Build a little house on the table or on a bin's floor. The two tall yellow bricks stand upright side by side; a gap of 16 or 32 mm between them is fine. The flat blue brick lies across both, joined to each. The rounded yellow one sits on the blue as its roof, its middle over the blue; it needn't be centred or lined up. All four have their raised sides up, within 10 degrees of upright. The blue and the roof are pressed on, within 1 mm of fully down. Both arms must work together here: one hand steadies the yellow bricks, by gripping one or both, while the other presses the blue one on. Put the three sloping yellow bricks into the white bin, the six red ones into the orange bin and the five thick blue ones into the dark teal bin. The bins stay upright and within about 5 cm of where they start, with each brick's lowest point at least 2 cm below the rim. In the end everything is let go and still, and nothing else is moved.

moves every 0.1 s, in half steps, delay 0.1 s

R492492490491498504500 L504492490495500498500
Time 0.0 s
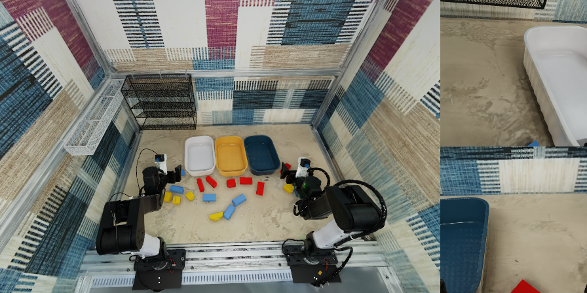C551 R586694373498513599600503501092 L437698374516538591599489488093

R484484483483494507500 L508484482488500496500
R472468468471492514494 L515468463478500494493
R460468460459488517494 L520454453469498493493
R448486452445486518492 L525452444460498493492
R444508443431486517495 L527466433451496492495
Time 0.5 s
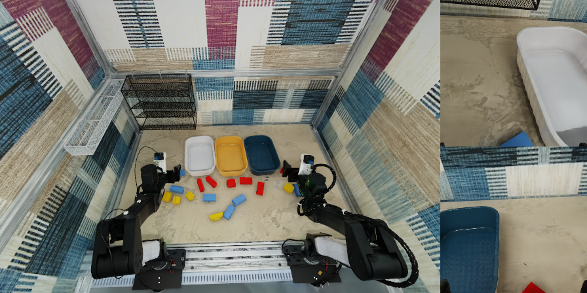C551 R583682369495517598600508504086 L439690370517543589598487488086

R447530433419488514493 L524486421441494494493
R448528426418490510495 L525494412438494495495
R452516420421492507493 L523490408436494498493
R454506415424496503495 L520484406438492502495
R457496412428498497493 L519478404442492506492
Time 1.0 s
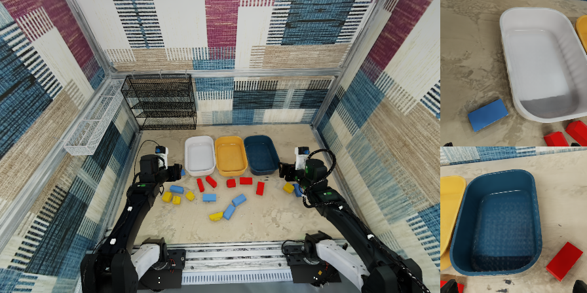C551 R571676360482550585598519509075 L445679360518563576598482491075

R459492411430500492495 L517476400444490510494
R465490409431504485493 L516472396445490514492
R468486407433506480495 L512470398444490516495
R472480406437508474492 L509472399446488520492
R478476403440508469494 L504474399445488525495
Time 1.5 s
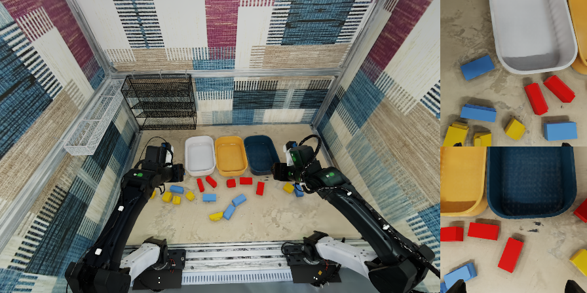C551 R558669348481578560598518508064 L453668347514581557599486495063

R486476408447510465493 L497478404452488526494
R496478415453510465500 L492480412459488526500
R515490436469512472500 L481494432470488521500
R528498456480512478500 L477502453478488515500
R534502471489510485500 L475506469485488511500
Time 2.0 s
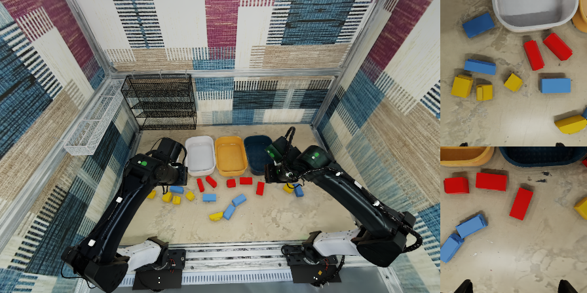C551 R550663336493593537600505505056 L457662335505592539600496497056

R524498484495506489500 L481504480490492508500
R516494491500504494500 L486500486494494507500
R512492493500502494500 L488498487495494504500
R508492494 L490498491497496503500
R503494497 L493498494
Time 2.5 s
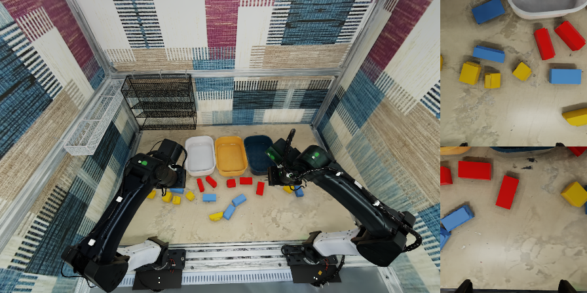C551 R553664334499594534600501502056 L455663333501594535600499500056

L497500497
hold
hold
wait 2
R496516506501504502500 L481518508495502504500
R492532512503508501500 L463536515492506507500
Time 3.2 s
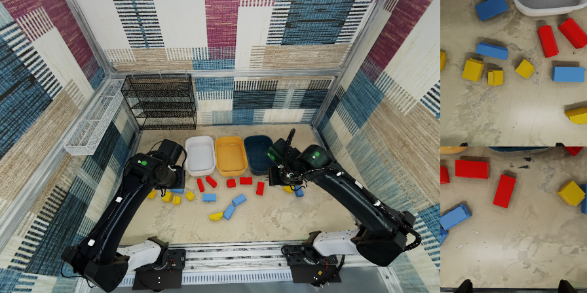C551 R554663334500594534600499502056 L454662332499594534600500501056

R490552517503512501500 L446556520485510511500
R487564521503512501500 L444570521480516510500
R485564526505514502500 L447572524480522508500
R486544523506510504500 L471552518486522503500
R485546526506512504500 L472552520488524503500
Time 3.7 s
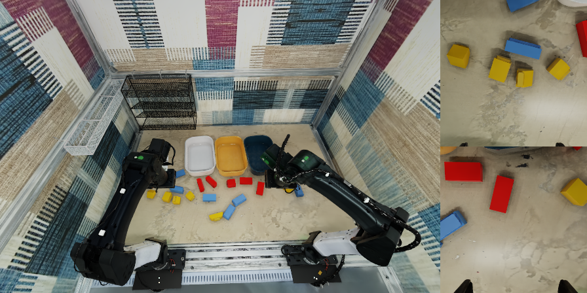C551 R553672335503594533600498496056 L441671335492597525600508503056

R483552527508514503500 L465556521487524501500
R485566528507516501500 L453570523483522501500
R487554521505512502500 L466556516487520499500
R486552525506512504500 L469556519488522496500
R485552526509512505500 L465556521489522494500
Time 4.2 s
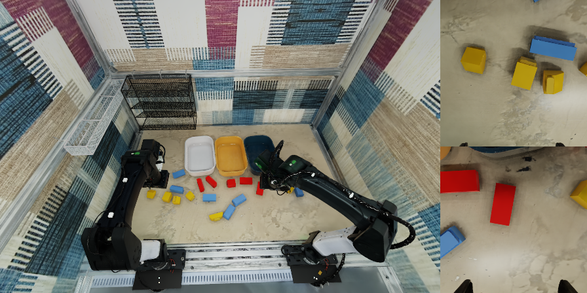C551 R551681338506594534599498489056 L432680338489598516599511496056

R485566528507514501500 L451568522484522493500
R489552522504512500500 L466558516487518495500
R488552522507512501500 L470556517488522492500
R488550522508512503500 L468554517490522491500
R489556520508514503500 L464560517489520489500
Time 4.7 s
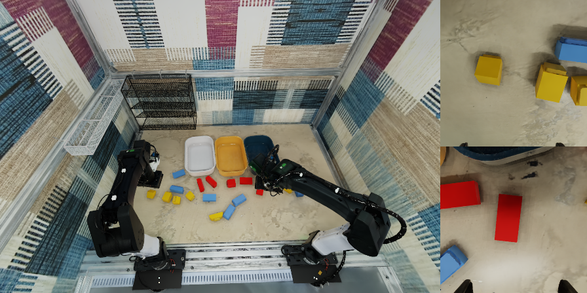C551 R548691343508593537598499481056 L422690342491599509599510488056

R490554519505512502500 L466556516489516489500
R492542516505510502500 L477546514494518490500
R495534515505508502500 L486538512495516489500
R496528512505508502500 L489530511497514488500
R499528507504506500500 L491526510498512490500
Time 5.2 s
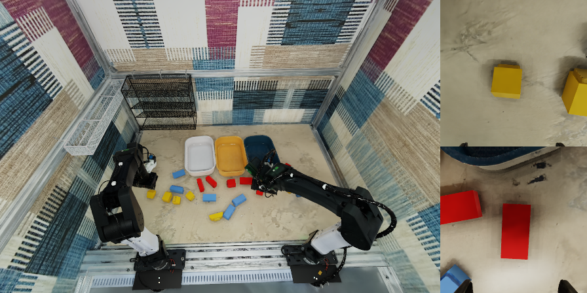C551 R546699345509592538597501476056 L413698345493600502598507482056

R502526506 L496520510498510490500
R503524503 L496516512501510491500
R503524503501504497500 L496516512501508491500
R503524503 L496516510500508489500
R504524500 L499516509500506489500
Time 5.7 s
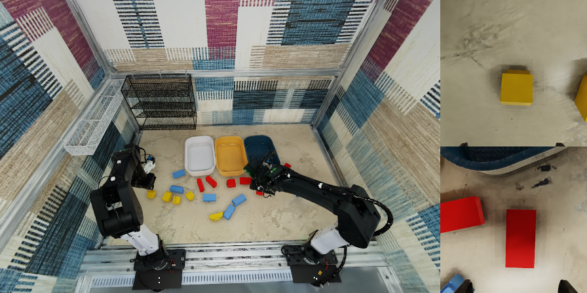C551 R546701347509591540596502474056 L411701346495600501598505479056

R506520498 L503512507501506491500
R506516498 L509508505501506491500
R507516497 L510506504501506493500
R507514497 L510506503501504491500
R507512495 L510506503501504491500
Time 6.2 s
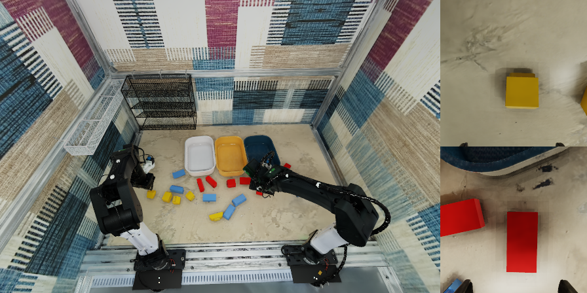C551 R545702347510591540596502473056 L409702346496600500597504478056

R504506498 L507506501501504493500
L505504502
hold
hold
hold
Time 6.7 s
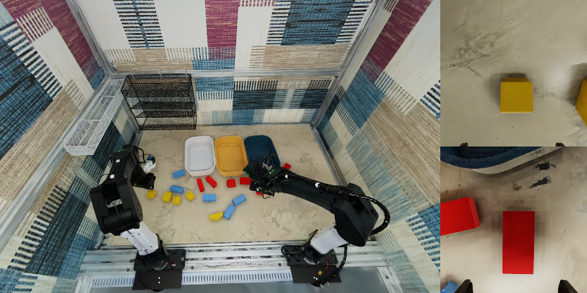C551 R546704347511591540596501472056 L410703347499600501597501476056

hold
L498502496
L500502496
L500502496
L501502497
L500502496
L500502496
R502516504 L502518495498498501500
R504532509 L502534495
R505548517 L500550496496498502500
R504550524 L501554502
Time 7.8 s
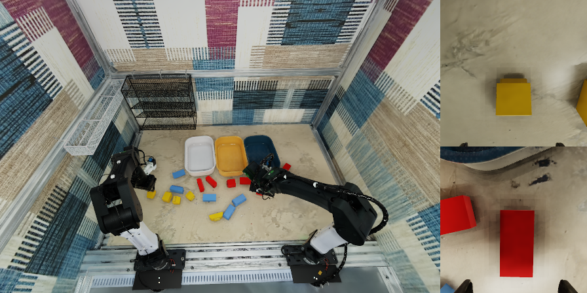C551 R546706347511591539596500472056 L411705346500600500597500476056

R501542528503502503500 L499552507
R499530529504500505500 L497544508
R495522526504500505500 L495534509
R496518523 L495526509
R497516519 L497524508
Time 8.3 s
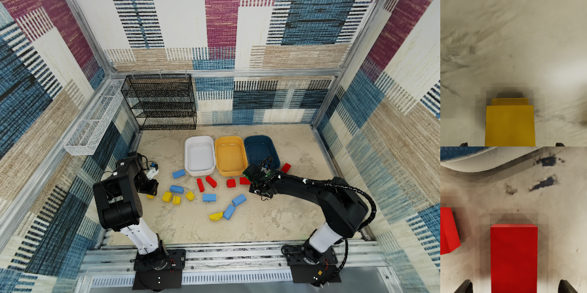C551 R547715349513591538596499471056 L411715345500600499597499476056

R500516515 L498522505
R502516514 L498522505
R502516514 L499522503
R500512511 L499516503
R499506509499498503494 L498510501498496501494
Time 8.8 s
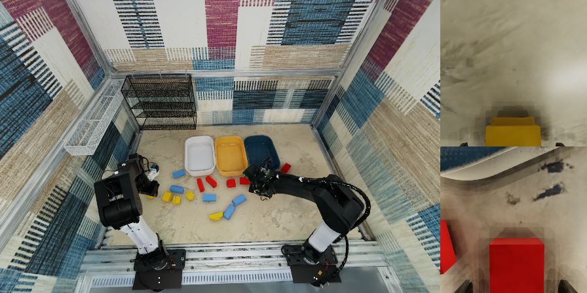C551 R548719351513591539596499471056 L411719346500600500597500476056

R499502507499498503494 L499506503498496501494
R499502507499498503493 L499504503498498501492
R498502505 L501502502501498502495
R498502505499498503493 L499500503501498502493
R497500503499498503495 L499500503501498502495
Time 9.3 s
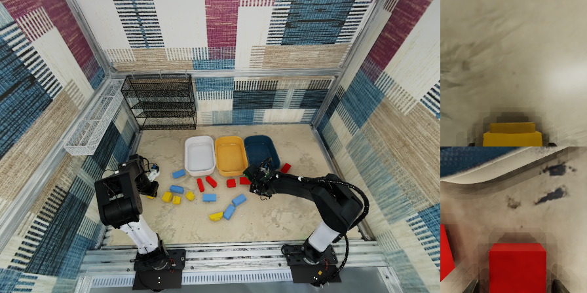C551 R548720352513591540596499471047 L411720346500600499597500476047

R497500503499498503490 L500500500498498501490
R496500502501498502493 L500502500498498501493
R498500501501500502490 L497502499498498501490
R498500501500500500494 L498500501500500500493
R500502500500500500468 L498500501500500500468
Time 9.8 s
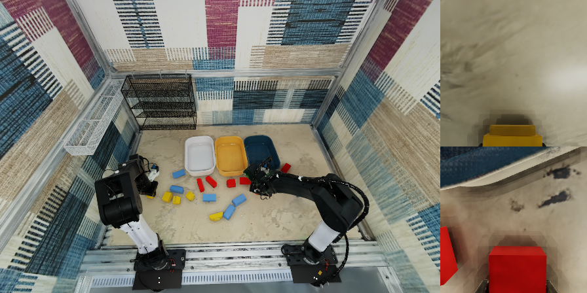C551 R547720353511591539596500472033 L411720346500600499597500477033

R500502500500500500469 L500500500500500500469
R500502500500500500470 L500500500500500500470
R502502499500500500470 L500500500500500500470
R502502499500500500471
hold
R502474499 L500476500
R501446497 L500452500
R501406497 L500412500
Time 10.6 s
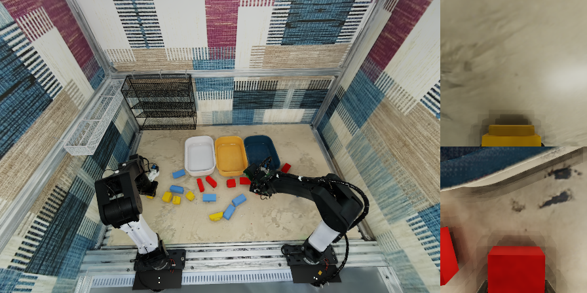C551 R547720352511591539596500472031 L411720346500600499597499477031

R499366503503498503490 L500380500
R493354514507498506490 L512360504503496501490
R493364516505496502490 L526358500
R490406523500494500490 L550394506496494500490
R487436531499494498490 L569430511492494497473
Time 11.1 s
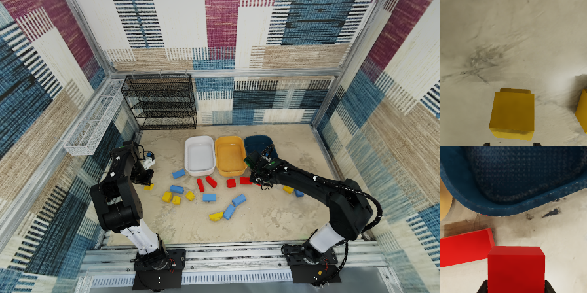C551 R545699356508590542596504473031 L411699351498600503598502479014

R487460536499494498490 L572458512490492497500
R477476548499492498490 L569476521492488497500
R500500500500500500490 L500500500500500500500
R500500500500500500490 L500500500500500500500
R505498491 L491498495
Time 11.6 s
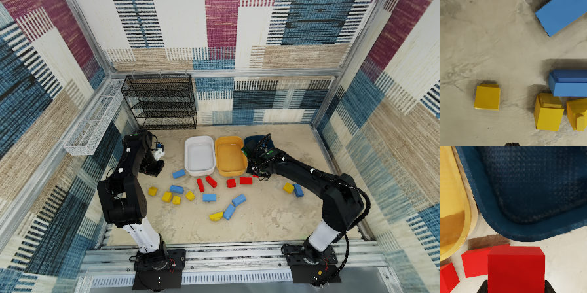C551 R542695363508591542597503476031 L422692356499600501598501479000

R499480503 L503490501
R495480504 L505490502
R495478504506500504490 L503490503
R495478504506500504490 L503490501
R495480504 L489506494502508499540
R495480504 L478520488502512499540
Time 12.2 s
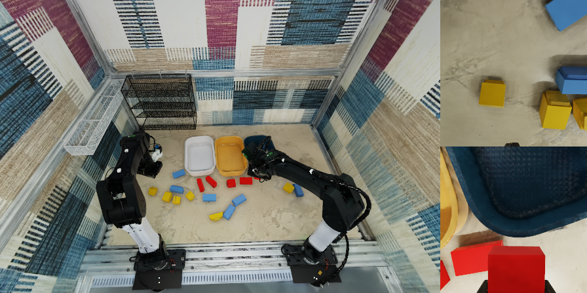C551 R543697362509591541597502476031 L420693355499600500598501479007

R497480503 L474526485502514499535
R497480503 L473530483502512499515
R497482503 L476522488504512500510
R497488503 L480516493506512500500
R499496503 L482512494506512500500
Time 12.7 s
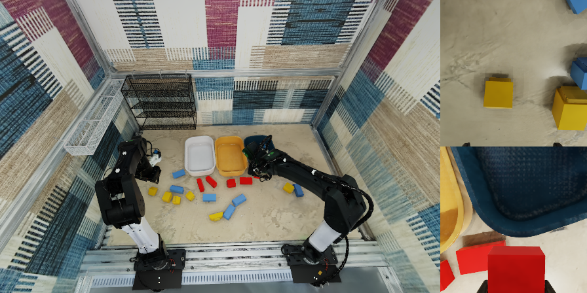C551 R543694362507590542597504476031 L417699352499600498597500474053

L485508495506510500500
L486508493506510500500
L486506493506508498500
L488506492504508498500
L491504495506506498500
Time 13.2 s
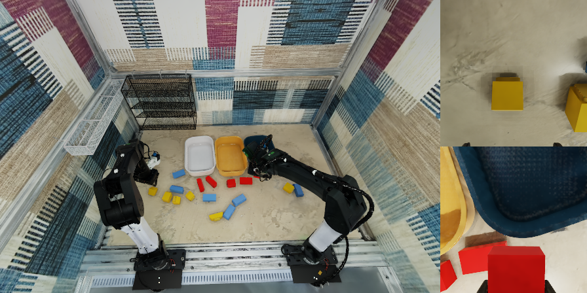C551 R543694362507590543597504476031 L414701351499600498595500470053

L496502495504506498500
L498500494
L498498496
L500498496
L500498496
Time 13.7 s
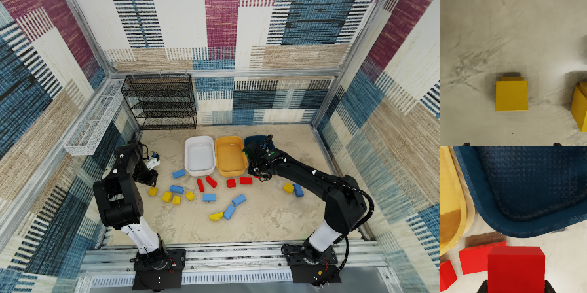C551 R542694362507590543597504476031 L413702351499600499595501468053

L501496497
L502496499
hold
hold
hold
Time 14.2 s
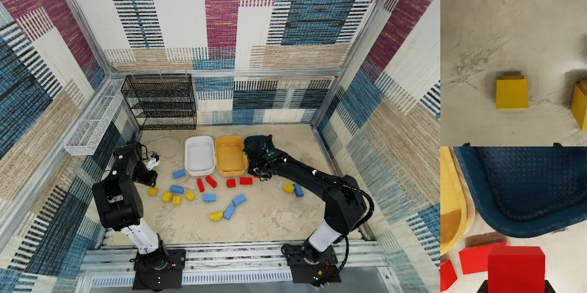C551 R542694362507590543597504476031 L413702351499600500594501467053

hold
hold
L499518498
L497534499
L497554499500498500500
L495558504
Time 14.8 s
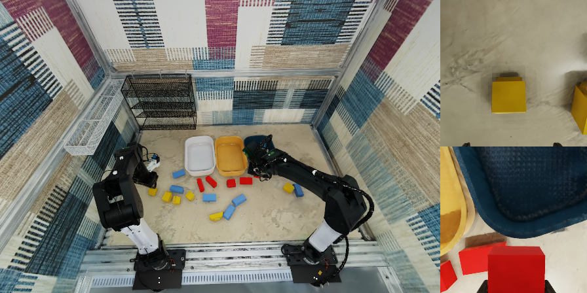C551 R543694362507590543597504476031 L413705350500600500594500467053

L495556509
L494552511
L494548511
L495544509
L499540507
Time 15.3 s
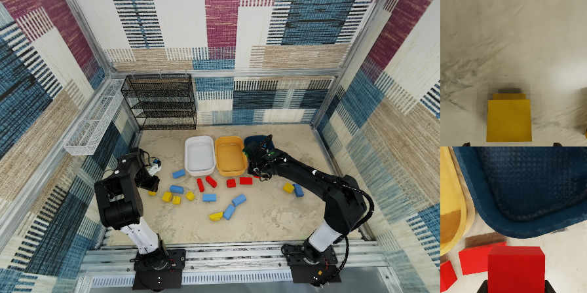C551 R543694362507590543597504476031 L412713350499600502595501468053

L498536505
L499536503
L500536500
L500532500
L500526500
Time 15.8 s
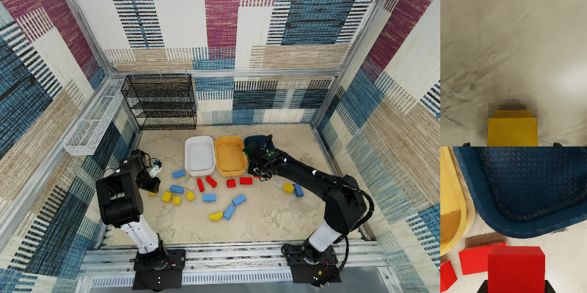C551 R543694362507590543597504476031 L412717350499600503595502468053

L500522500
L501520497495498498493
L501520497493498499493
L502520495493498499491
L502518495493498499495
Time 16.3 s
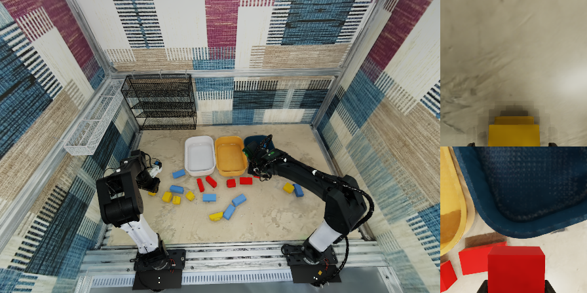C551 R543694362507590543597504476031 L412718351499600503595502468046

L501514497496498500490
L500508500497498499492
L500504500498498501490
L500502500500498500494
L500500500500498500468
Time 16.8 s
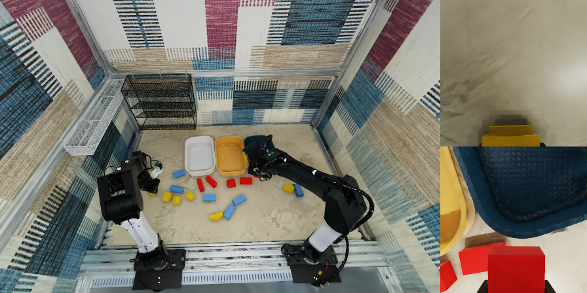C551 R543694362507590543597504476031 L412720350500600500595500468033

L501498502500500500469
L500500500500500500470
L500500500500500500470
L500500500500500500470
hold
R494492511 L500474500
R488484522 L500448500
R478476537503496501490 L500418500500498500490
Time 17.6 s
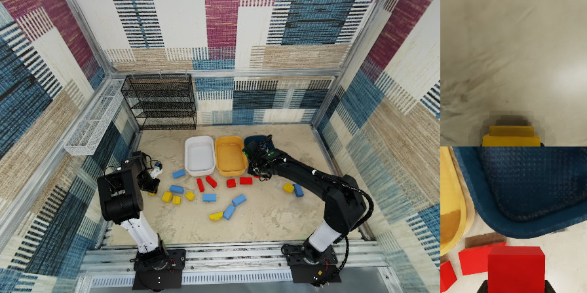C551 R542694363507590543597504476031 L412720350500600499595500468031

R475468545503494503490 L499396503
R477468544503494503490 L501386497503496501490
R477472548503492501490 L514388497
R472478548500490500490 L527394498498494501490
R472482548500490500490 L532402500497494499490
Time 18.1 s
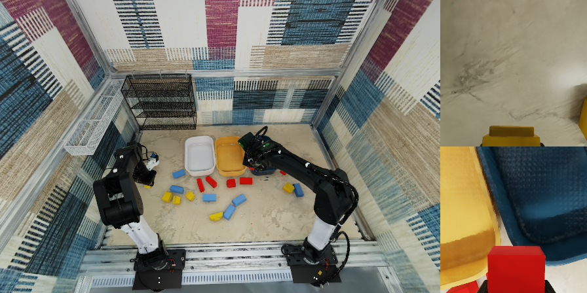C551 R537690372505589546597507477031 L411705353500600502595501470031

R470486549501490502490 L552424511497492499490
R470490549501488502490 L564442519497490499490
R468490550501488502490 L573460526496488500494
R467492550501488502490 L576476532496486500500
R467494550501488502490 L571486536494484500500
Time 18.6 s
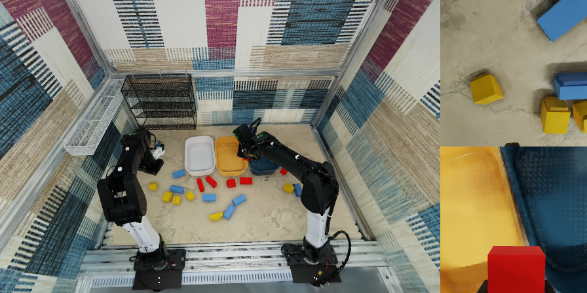C551 R530687384503587549598508481031 L423691360500600503596501473000

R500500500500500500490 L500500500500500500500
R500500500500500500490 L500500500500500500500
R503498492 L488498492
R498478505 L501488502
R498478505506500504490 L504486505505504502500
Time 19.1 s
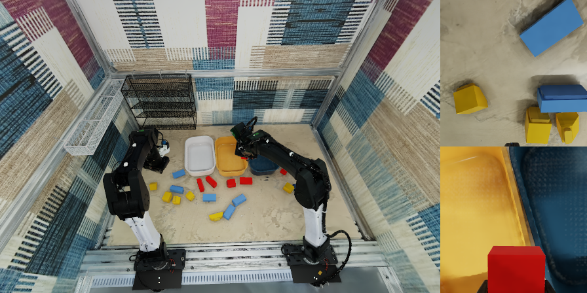C551 R529690387503588548598506482031 L427693362501600500597499476000

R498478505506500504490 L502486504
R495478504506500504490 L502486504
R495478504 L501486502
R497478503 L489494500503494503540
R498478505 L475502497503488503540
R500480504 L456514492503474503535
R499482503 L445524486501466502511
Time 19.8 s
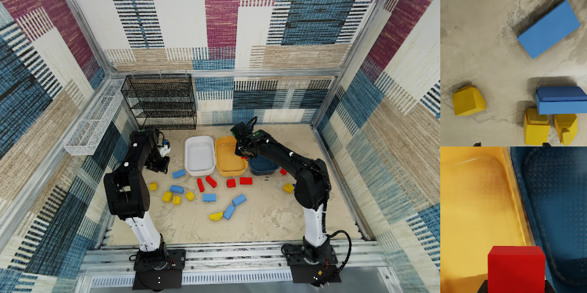C551 R529690387503587549598507482031 L428693362501600501597499477042

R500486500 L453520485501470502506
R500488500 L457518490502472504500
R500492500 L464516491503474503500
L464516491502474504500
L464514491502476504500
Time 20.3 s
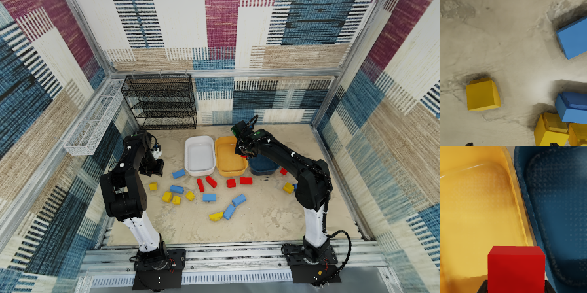C551 R529687388502586550598508482031 L421697360501600500600499492049

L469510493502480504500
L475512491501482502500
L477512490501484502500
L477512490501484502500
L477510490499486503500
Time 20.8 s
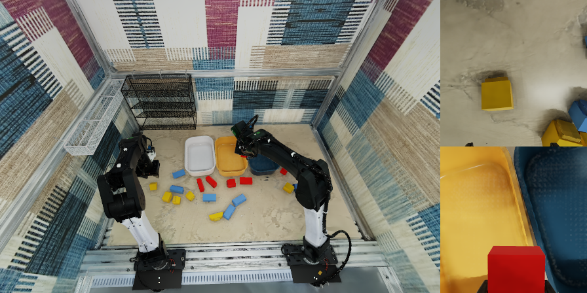C551 R529687388502586551598508482031 L416700359500600501600500504049

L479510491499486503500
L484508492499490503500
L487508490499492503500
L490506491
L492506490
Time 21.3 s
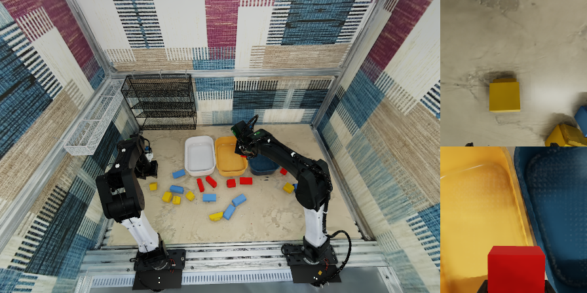C551 R528687388502586551598508482031 L413701359500600502600500510049

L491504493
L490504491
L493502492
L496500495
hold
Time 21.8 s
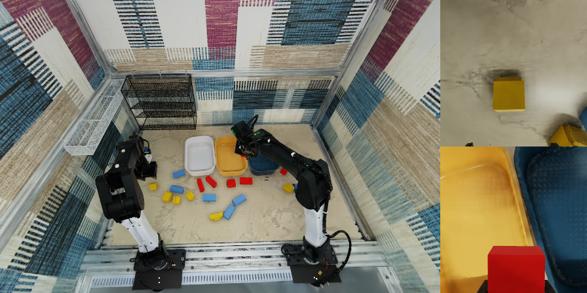C551 R528687388502586551598508482031 L412702358499600501599501511049

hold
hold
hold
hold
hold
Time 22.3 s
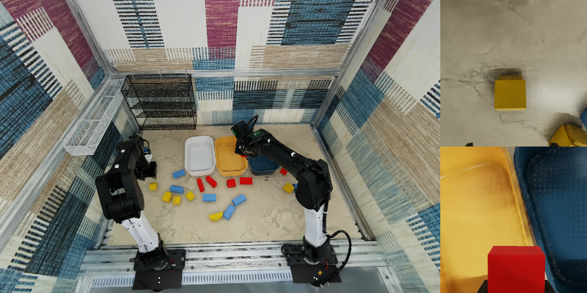C551 R529687388502586551598508482031 L412701358498600501599501512049

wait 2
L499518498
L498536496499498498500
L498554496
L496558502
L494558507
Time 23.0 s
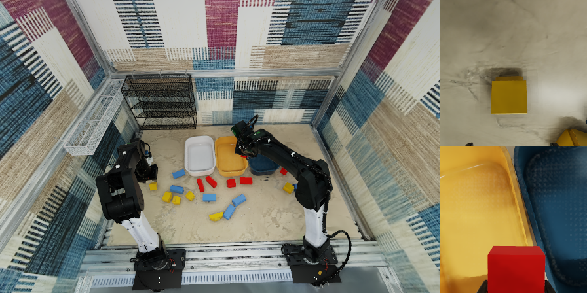C551 R529687388502586550598508482031 L412706356499600500599501512049

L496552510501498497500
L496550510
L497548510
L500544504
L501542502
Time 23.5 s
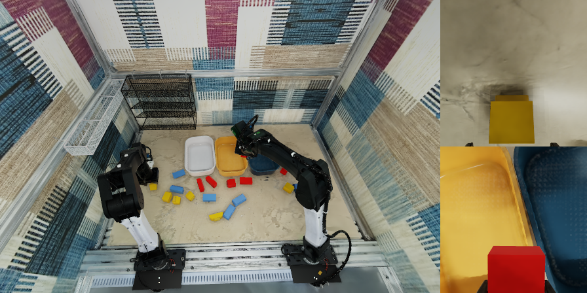C551 R529687388502586550598508482031 L412713357498600502599502513049

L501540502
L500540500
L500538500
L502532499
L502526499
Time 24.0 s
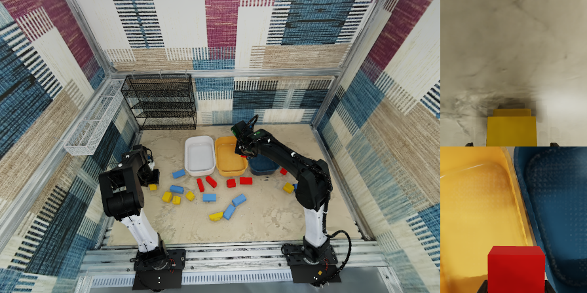C551 R529687388502586550598508482031 L412716357498600502599502513049

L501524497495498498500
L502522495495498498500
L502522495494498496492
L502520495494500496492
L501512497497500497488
